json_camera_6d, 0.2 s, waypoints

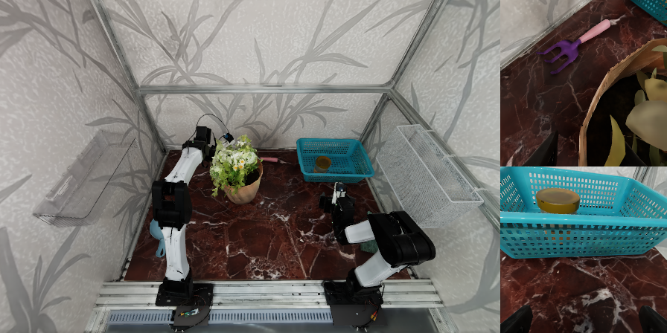R 388 134 940, 23 -48 85, 97 6 -23, 94. L -104 -31 966, 53 15 83, 67 52 -52, 46. Camera 882, -1 -64 -76
{"right": {"position": [0.388, 0.134, 0.940], "rotation": [-0.061, -0.878, -0.476, 0.971, 0.059, -0.233], "gripper": 0.094}, "left": {"position": [-0.104, -0.031, 0.966], "rotation": [0.512, -0.841, -0.175, 0.675, 0.520, -0.524], "gripper": 0.046}}

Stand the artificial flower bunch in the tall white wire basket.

{"right": {"position": [0.388, 0.134, 0.940], "rotation": [-0.061, -0.877, -0.476, 0.971, 0.060, -0.233], "gripper": 0.094}, "left": {"position": [-0.100, -0.042, 0.956], "rotation": [0.495, -0.843, -0.211, 0.674, 0.526, -0.519], "gripper": 0.046}}
